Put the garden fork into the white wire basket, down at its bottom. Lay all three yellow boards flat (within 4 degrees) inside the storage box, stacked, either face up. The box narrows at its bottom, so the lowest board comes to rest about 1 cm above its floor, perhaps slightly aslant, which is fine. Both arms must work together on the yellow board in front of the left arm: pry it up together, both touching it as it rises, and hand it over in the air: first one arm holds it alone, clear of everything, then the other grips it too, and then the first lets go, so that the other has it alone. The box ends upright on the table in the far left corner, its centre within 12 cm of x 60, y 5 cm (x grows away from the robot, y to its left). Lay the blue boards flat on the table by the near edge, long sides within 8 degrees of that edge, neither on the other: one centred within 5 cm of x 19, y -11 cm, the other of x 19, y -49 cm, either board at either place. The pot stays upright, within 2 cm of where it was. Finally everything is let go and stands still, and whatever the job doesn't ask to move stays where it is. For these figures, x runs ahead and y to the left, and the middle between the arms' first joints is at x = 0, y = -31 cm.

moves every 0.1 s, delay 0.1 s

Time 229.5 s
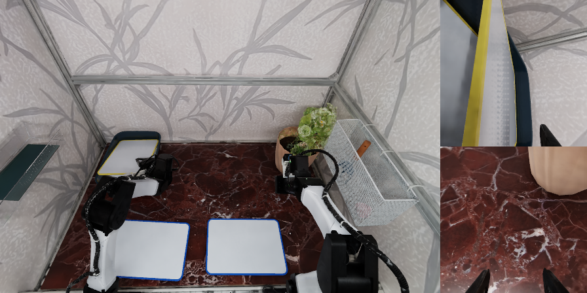C546 R564688378499581559600501501049 L408692407421522558500406535046

L500512494476505497512
L499518491471507496506
L499521489467508495510
L499525487465508495507
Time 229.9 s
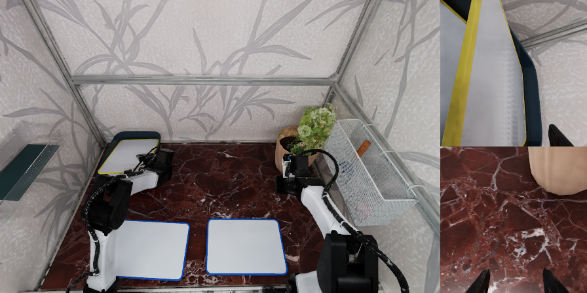C546 R564688378499581559600501501049 L408692410424533556499413550059

L498526482463508495510
L498527479463507495507
L499527474463507495500
L500527470463507494500
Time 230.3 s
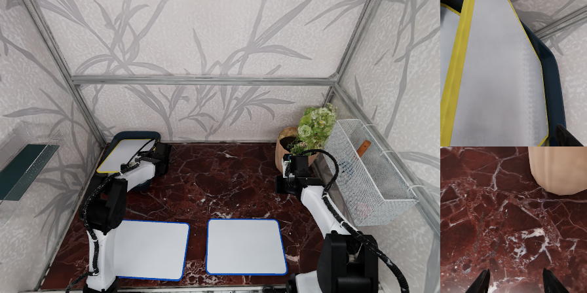C546 R564688378499581559600501501049 L407693409430551550498429570069

L500525465466506496500
L500522464469505497500
L500516465474504498500
L500510468478503499500
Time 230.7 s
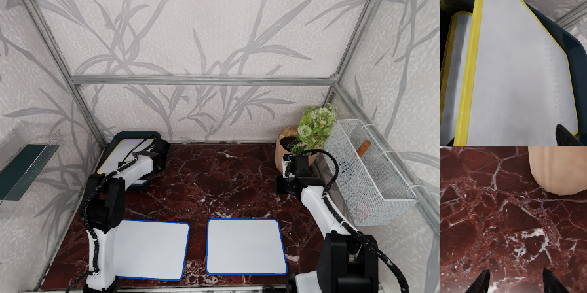C546 R564688378499581559600501501049 L408696404434564540499446584069

L499500472483502500500
L499491476488501500500
L499479478493501500500
L499468479497501500500
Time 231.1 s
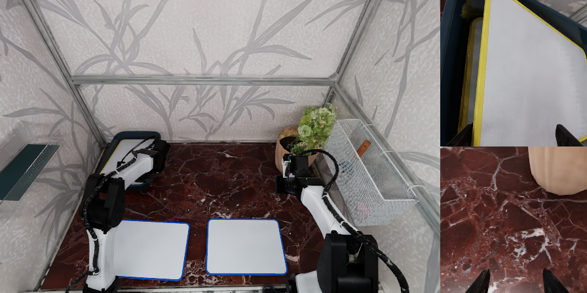C546 R564688378499581559600501501049 L407697400434567534499454589070

L500469482
L501476485
L501488486497501500500
L501498486494501501500
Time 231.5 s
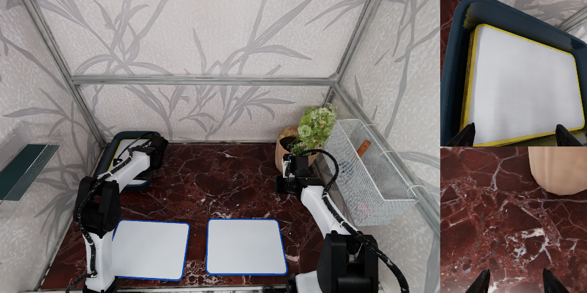C546 R564688378499581559600501501049 L407689399435567537499451587070

L500499486494501501500
L500499486494501501500
L500498488495500500500
L500498490497500500500
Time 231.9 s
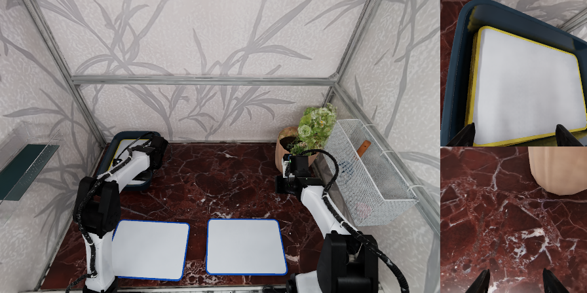C546 R564688378499581559600501501049 L407689397435567535499454589070

L500499493
L501501496
L501503498
L501505499
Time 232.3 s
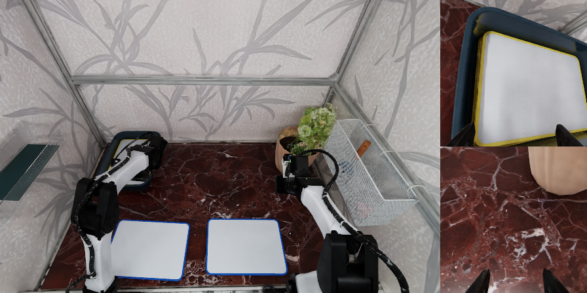C546 R564688378499581559600501501049 L406688396434567534499455589070

L502504500
L502503500
L501502501
L501502501
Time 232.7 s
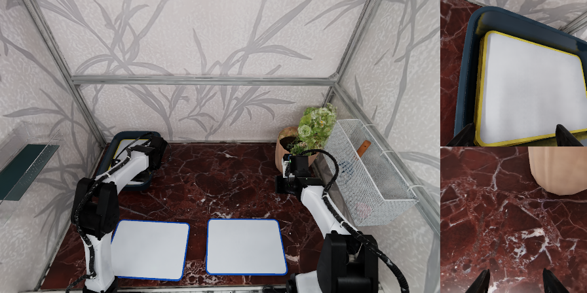C546 R564688378499581559600501501049 L407688395435568534499455589070

L500502501
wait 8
L500494492497507502500
L500486484495515503500
L500478476494521504500
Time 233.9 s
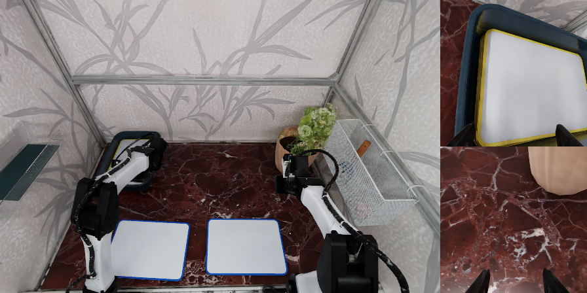C546 R564688378499581559600501501049 L406690393435569533503459591070

L502467477496525504500
L504467478498527505500
L505476476496528505500
L506484474494529506500
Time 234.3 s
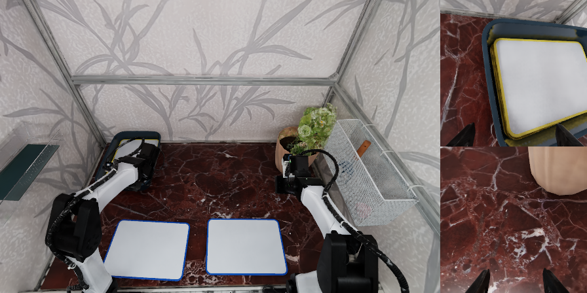C546 R564688378499581559600501501049 L406683383441569542522463590070

L506487475494529506500
L506487477495528506500
L506488481496525505500
L506489485497522504500
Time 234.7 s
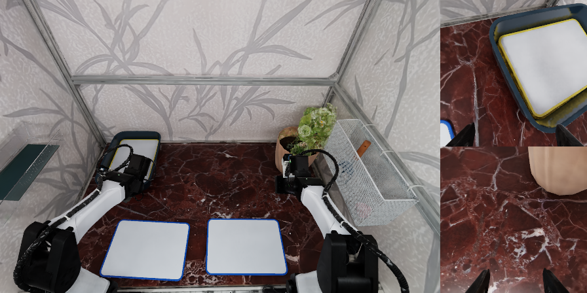C546 R564688378499581559600501501049 L406681372449570551545472584070

L505492493499516503500
L504493495499513502500
L504494496500511502500
L503493495500511502500
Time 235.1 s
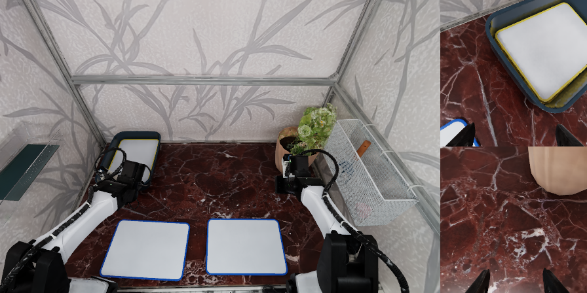C546 R564688378499581559600501501049 L408680368457571555560477577070

L502492494501510502500
L502491495501509502500
L501492496501508502500
L501493496501508501500
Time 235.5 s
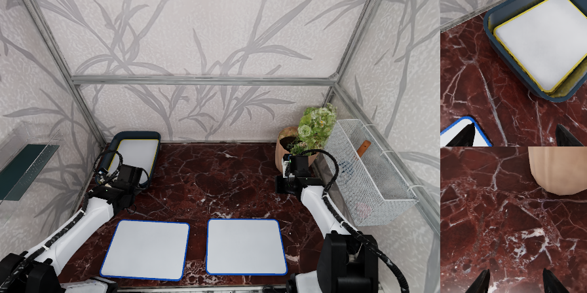C546 R564688378499581559600501501049 L408680365460571557565478573070

L500494498501506501500
L500494500501505501500
L499493502502503501500
L499494503
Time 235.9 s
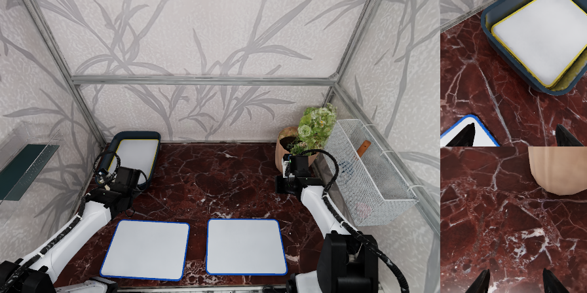C546 R564688378499581559600501501049 L409680363462572559569480569070

L498494503
L498493503
L499494503
L500495503
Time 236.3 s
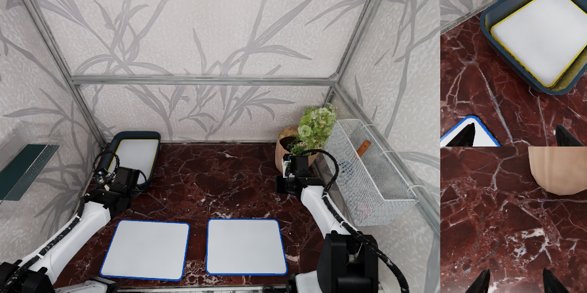C546 R564688378499581559600501501049 L408679364462571560570480568070

L500497502
hold
hold
hold
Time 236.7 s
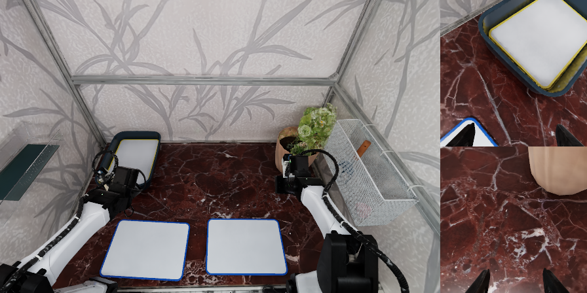C546 R564688378499581559600501501049 L408678364463570560570479568070

hold
hold
hold
hold
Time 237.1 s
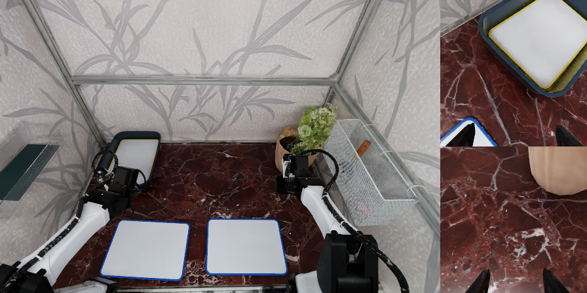C546 R564688378499581559600501501049 L408678364463570561570479568070

hold
hold
hold
hold
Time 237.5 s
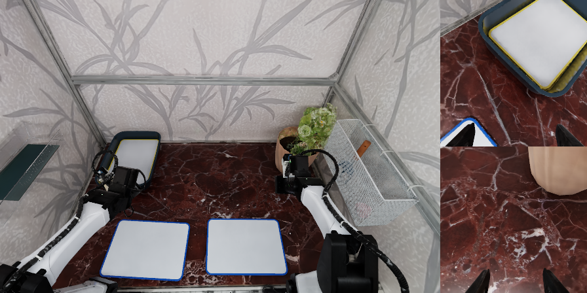C546 R564688378499581559600501501049 L408678364463570561570479568070

hold
hold
hold
hold
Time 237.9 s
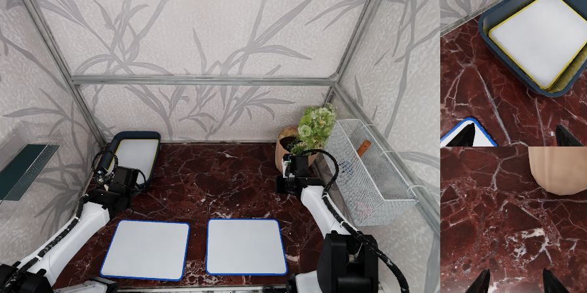C546 R564688378499581559600501501049 L408678364463570561570479568070

done
